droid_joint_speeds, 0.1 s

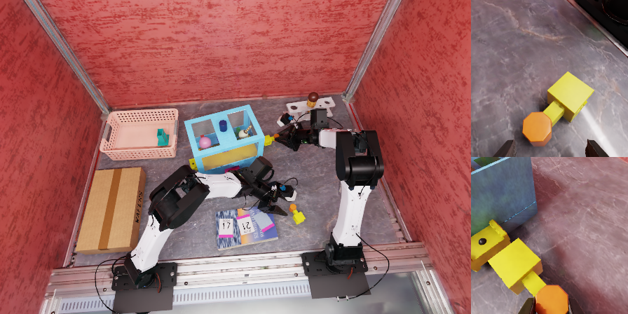R joints -2 124 74 -3 -49 -44, 486 -197 43, 43 73 -53, 86 -50 1, 21. L joints -54 128 78 0 49 41, 189 -177 32, -36 -78 -52, -91 42 0, 49. Camera -119 4 887, 53 -1 -85, -6 -100 -2

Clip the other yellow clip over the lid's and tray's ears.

[0.00, 0.00, 0.00, 0.00, 0.00, 0.00, 0.88, -0.01, 0.05, 0.02, 0.05, -0.02, -0.06, 0.44]
